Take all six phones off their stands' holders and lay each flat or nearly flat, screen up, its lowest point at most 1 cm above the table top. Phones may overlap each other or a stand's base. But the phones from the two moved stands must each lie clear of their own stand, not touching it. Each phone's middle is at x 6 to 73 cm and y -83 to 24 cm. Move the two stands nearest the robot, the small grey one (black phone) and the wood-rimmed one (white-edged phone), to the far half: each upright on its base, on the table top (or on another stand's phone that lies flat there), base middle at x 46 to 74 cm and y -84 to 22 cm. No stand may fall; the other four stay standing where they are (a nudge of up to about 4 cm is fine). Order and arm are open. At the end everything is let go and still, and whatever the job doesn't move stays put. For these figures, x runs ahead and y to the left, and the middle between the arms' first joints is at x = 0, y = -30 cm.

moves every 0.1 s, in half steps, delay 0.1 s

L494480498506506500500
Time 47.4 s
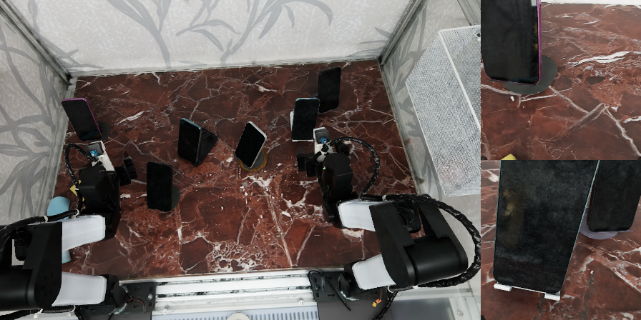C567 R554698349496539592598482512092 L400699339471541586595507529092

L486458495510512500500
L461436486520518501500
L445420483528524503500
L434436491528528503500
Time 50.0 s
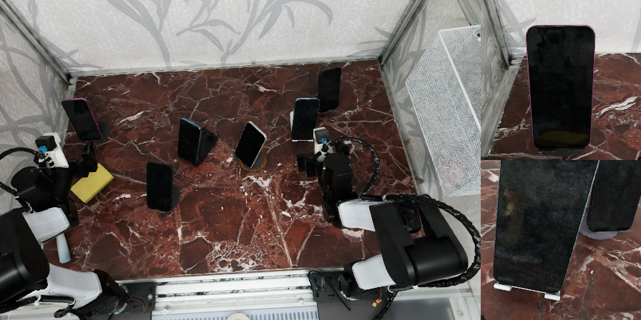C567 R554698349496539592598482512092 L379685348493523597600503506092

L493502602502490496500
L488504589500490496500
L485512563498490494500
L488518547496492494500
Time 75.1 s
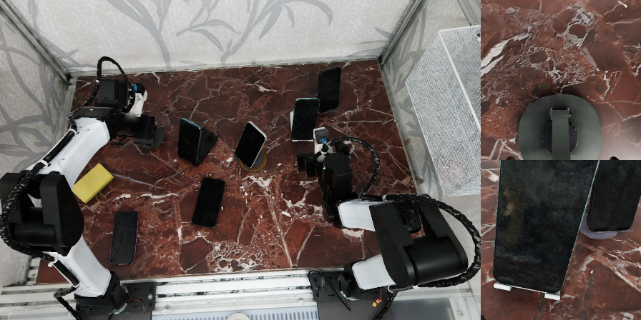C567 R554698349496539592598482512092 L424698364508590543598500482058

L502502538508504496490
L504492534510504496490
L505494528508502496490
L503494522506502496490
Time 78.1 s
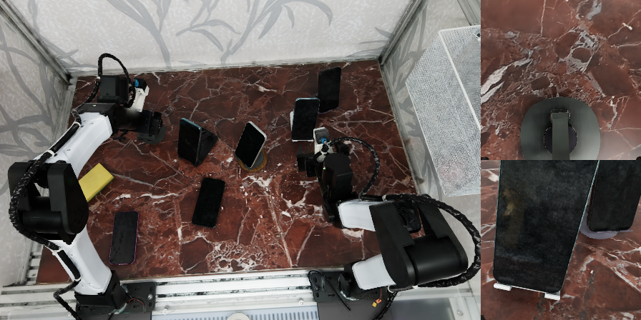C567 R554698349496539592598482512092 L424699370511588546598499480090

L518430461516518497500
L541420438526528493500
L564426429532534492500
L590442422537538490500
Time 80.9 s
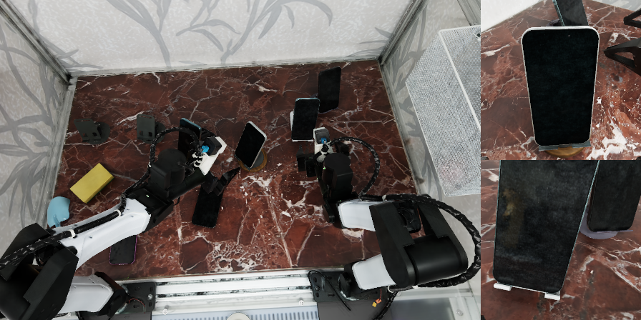C567 R554698349496539592598482512092 L489680331571538559564501423090

hold
L498504500
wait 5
L517502513500498500500
L535500526500496500500
L566494549502492498500
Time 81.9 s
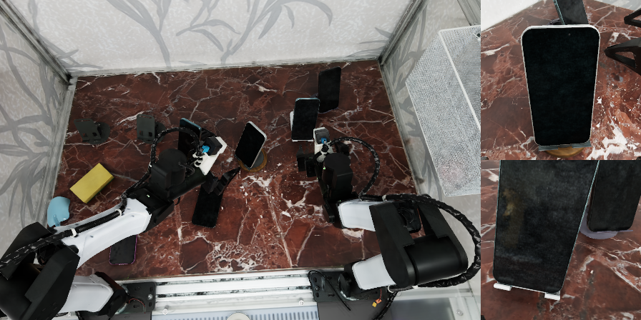C567 R554698349496539592598482512092 L490683331570540559564501423090

L587478570504490494500
L579480570506490494500
L559490561504490494500
L534496544504492496500
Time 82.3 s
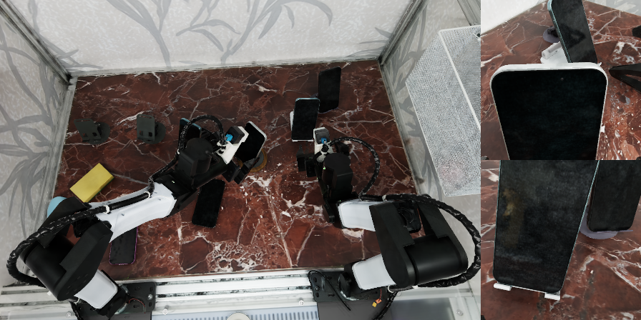C567 R554698349496539592598482512092 L503683341569539561566501425090

L526496535504494496500
L521488525504496496500
L521482521504498496500
L515478515504500496500
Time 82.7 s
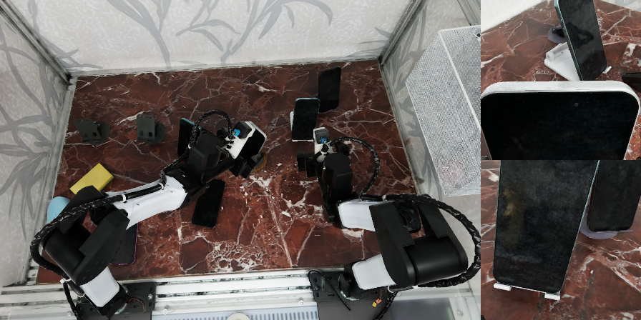C567 R554698349496539592598482512092 L506686344568540562567501426090

L511480511504500496500
L508486506
L508488506
L508488506
L508488506
L506488506
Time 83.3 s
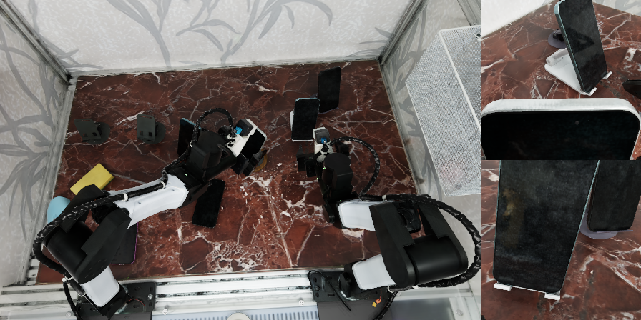C567 R554698349496539592598482512092 L507685345568539562567501426090

L506488504
L504494502
hold
hold
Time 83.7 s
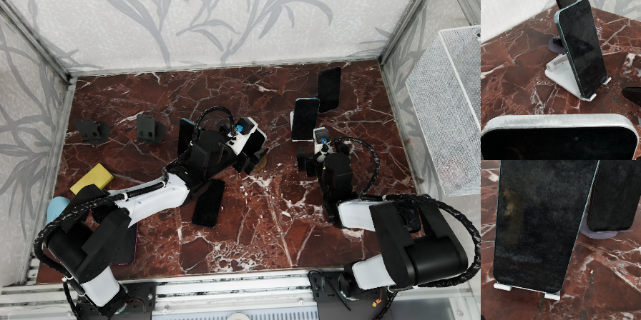C567 R554698349496539592598482512092 L507683346568537563567501426090

hold
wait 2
L498500500500500500460
L498500500500500500460
L500500500500500500460
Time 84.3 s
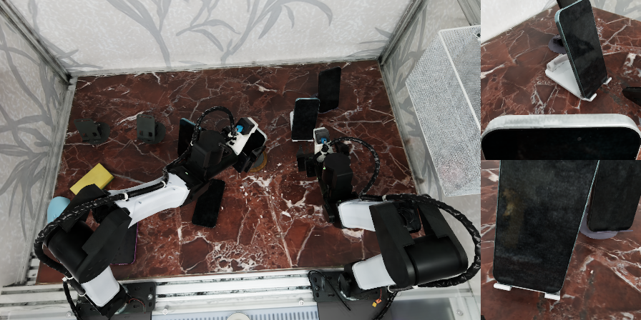C567 R554698349496539592598482512092 L507683346568537563568501426071

L500500500500500500460
L500500500500500500460
L500498500500500500460
L500486500
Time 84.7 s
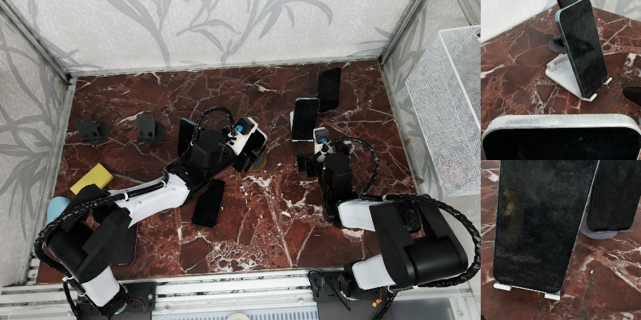C567 R554698349496539592598482512092 L507683346568537563568501426071

L500474500
L500448500
L500424498
L497406480496498504490
L496390462494496508490
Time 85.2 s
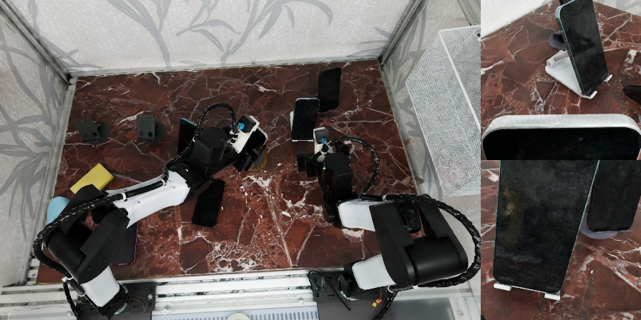C567 R554698349496539592598482512092 L507682346566542562568500427071

L496408428485494519490
L493442404475492527490
L484498385462490538490
L472544380454486546490
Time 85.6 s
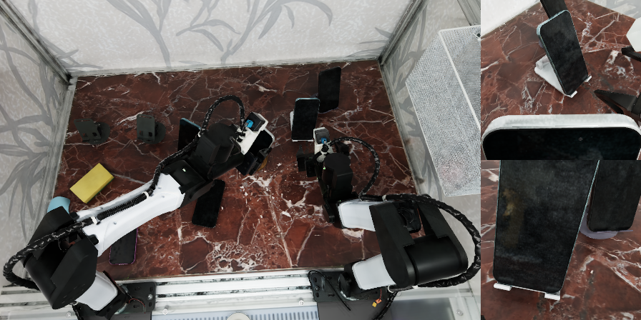C567 R554698349496539592598482512092 L511670333562553557568500426071

L462576384451484552490
L457586388451484554490
L457594398451484554490
L459606404449484554490
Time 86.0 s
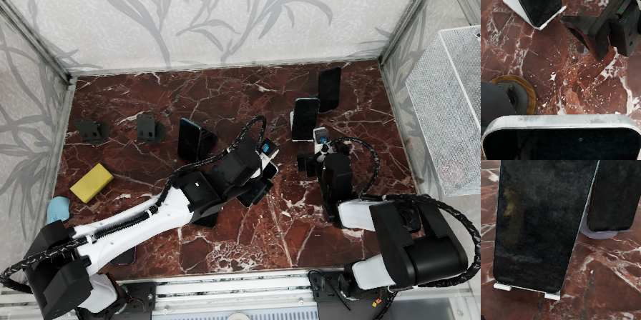C567 R554698349496539592598482512092 L511681315546578543569499428071

L454624408447484555490
L450630407445486559490
L450614419449488554490
L453596428452490550490
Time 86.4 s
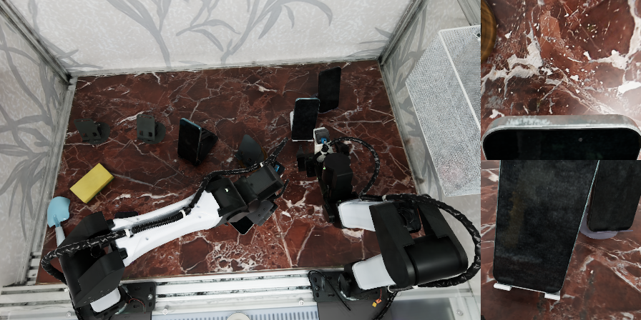C567 R554698349496539592598482512092 L509701303522595524573500431071

L455574442458492542490
L458560450462494536490
L458546458471496529490
L458538462475498525490
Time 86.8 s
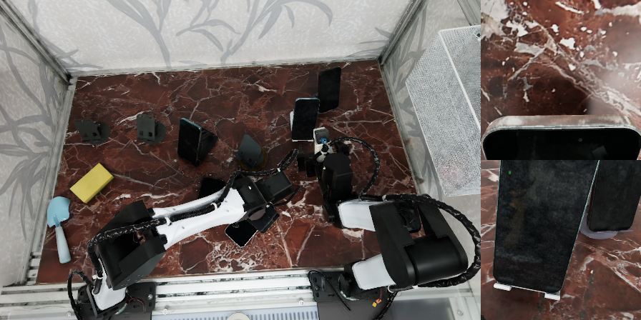C567 R554698349496539592598482512092 L508712299509599509575499434071

L460526468481498521490
L465518474485498519490
L465510478487498515490
L465506480489498515490
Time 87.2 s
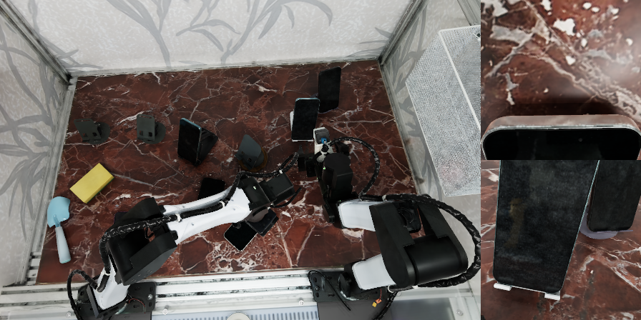C567 R554698349496539592598482512092 L507715298506600505575499434071

L465506478489498515490
L465506480489498515490
L465506480489498515490
L465506480489498515490
L467506480491500516490
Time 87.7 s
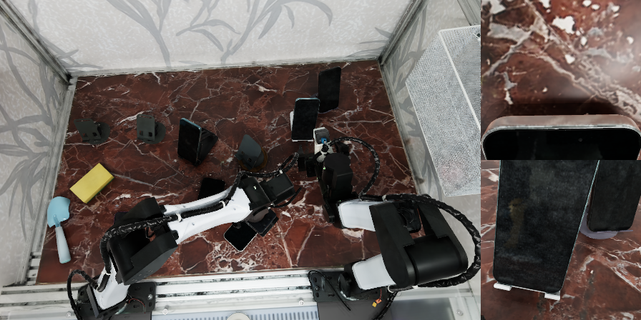C567 R554698349496539592598482512092 L507716297505600504575499434071

L471504483493500512490
L479504487494500510490
L484502491496500506490
L488502493
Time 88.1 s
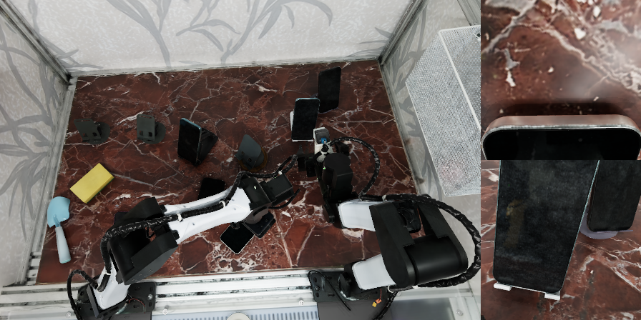C567 R554698349496539592598482512092 L504716295501600501575500434071

L492502498
L496502498
L496502500
L496502498
L496502498
L496502498
L496502498
L496502498
L496502498
L496502498
L496502498
L496502498500500502521
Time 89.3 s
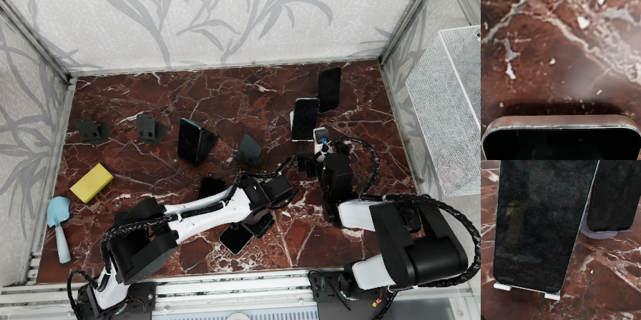C567 R554698349496539592598482512092 L504716295501600501575500434071

L496502498500500502521
L496502500500500502519
hold
hold
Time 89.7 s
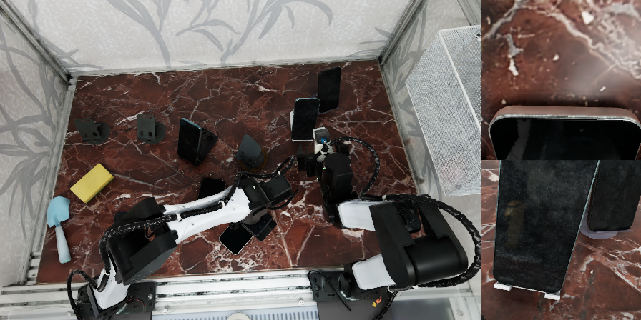C567 R554698349496539592598482512092 L503716295500600501575500434090

hold
L502484502
L504468504
L503444514510502491500
L505418526521502481500
L504392550536506466500
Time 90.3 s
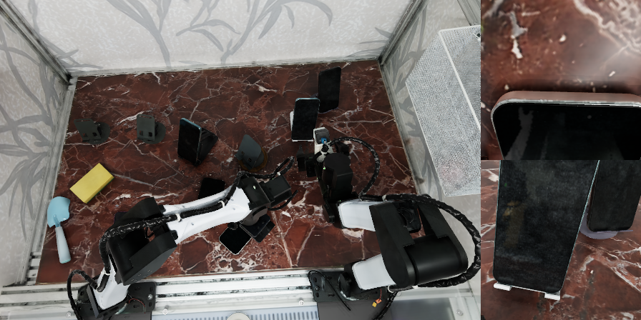C567 R554698349496539592598482512092 L501714294498600500575502434090

L501372570544508458500
L495366596550508450500
L490370614555508449500
L490378624557510449500
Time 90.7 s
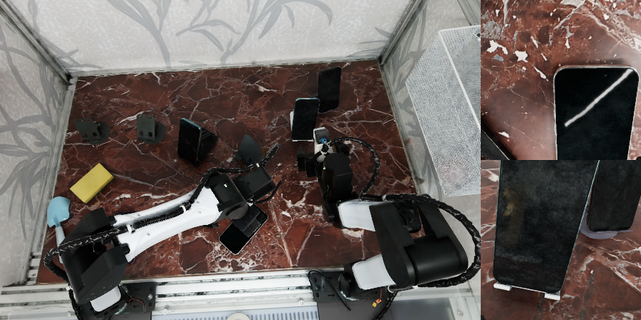C567 R554698349496539592598482512092 L495698302516597517574500432090

L496380632559512447500
L511392637557514449500
L523402635555516449500
L542422618548518454500
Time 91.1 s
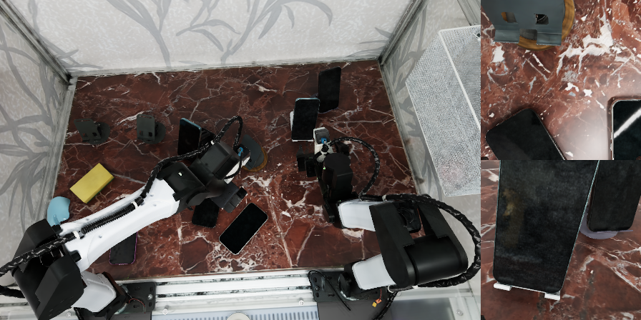C567 R554698349496539592598482512092 L488689319532588535573501432090

L551436603544518458500
L558446579536516466500
L559460563529514471500
L548468546523510479500
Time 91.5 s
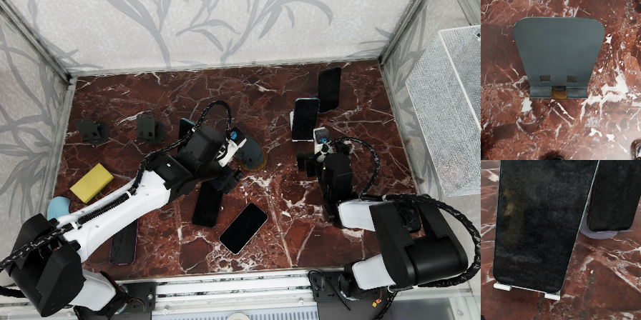C567 R554698349496539592598482512092 L491687329544579543570500428090

L538462536521506481500
L530458532519504483500
L527458529517504485500
L527458527517504485500
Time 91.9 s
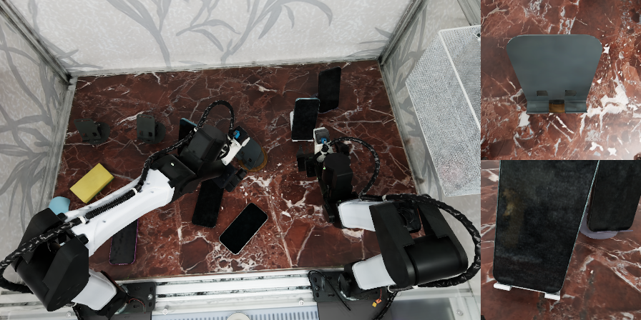C567 R554698349496539592598482512092 L493688330545578544569501427090

L525460527515504485500
L523462527515502487500
L519466523513502489500
L515472519510500493500
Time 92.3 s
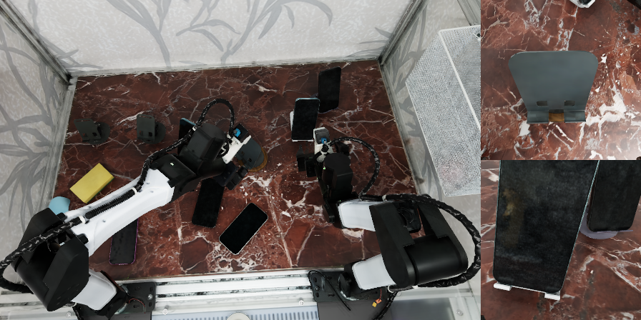C567 R554698349496539592598482512092 L494685332549574546568501426090

L511478513506500494500
L507484510
L504488506
L502496502
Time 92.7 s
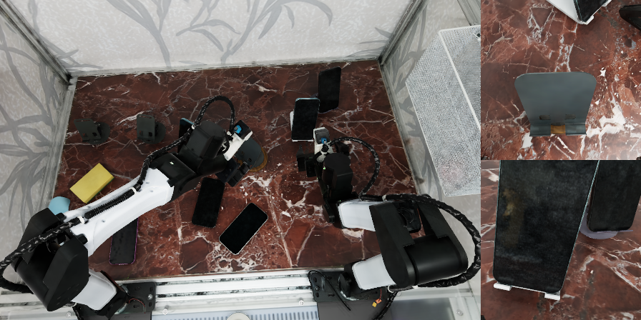C567 R554698349496539592598482512092 L496682334551571548567501426090

hold
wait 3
L509508510
L519512523
L534528538498496500500
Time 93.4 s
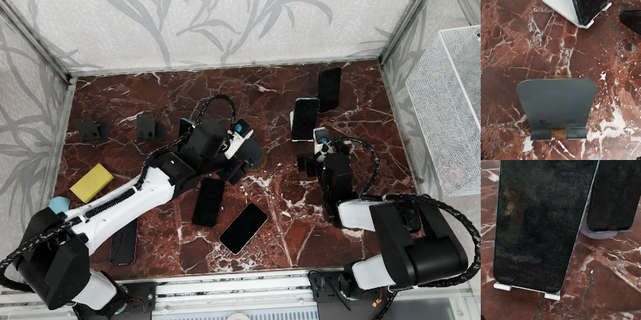C567 R554698349496539592598482512092 L497683336551571548567501426090

L544538546
L542540542
L536534534
L525520523
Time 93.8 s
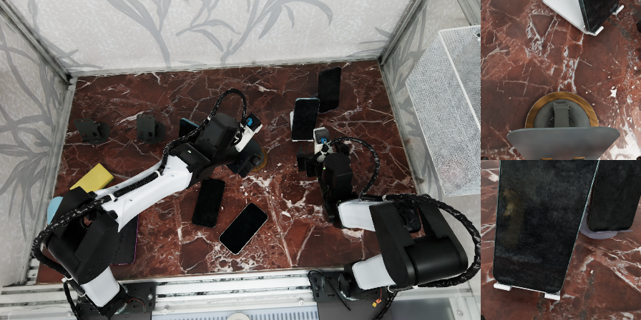C567 R554698349496539592598482512092 L503691342550573546568500427090

L521508517504496498500
L517502513504496498500
L514502509
L510502502
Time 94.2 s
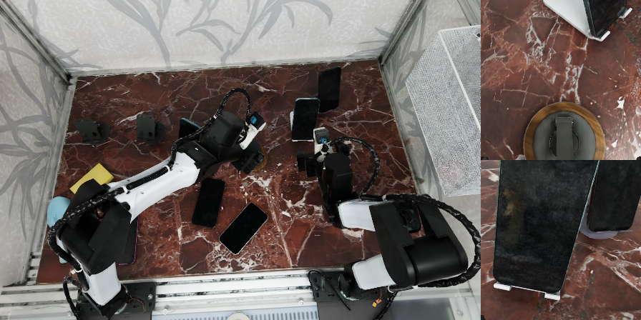C567 R554698349496539592598482512092 L505693345550572548568501427090

L506502500
L506500498
L506500498
L506502498
L506500498
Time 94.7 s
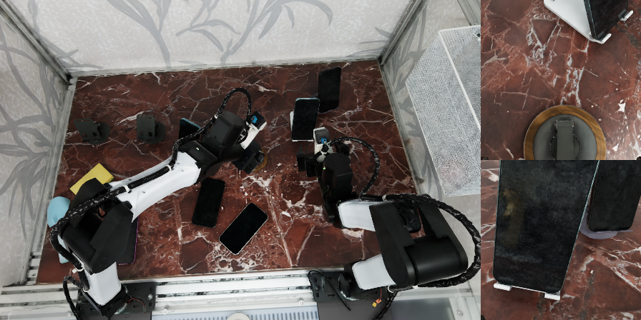C567 R554698349496539592598482512092 L505693345550572548569501427090

L504500498
hold
hold
hold
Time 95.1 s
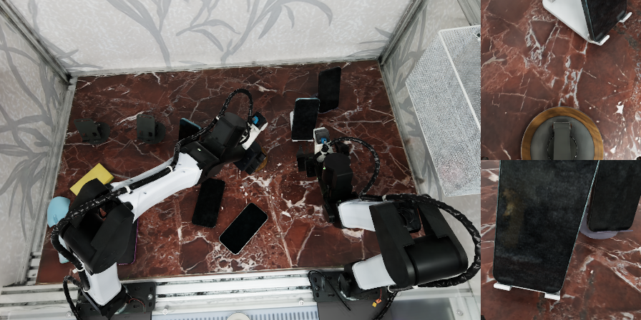C567 R554698349496539592598482512092 L506693345550572549569501428090

hold
hold
L500502498500502500460
L500502500500502500460
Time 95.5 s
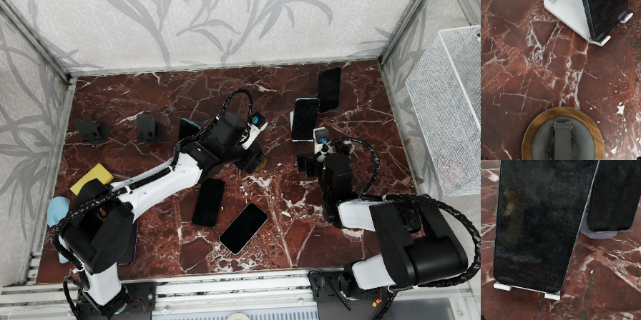C567 R554698349496539592598482512092 L506693345550572549569501428070

L500502500500502500460
L500502498500500500460
L500502498500500500460
L500502498500500500460
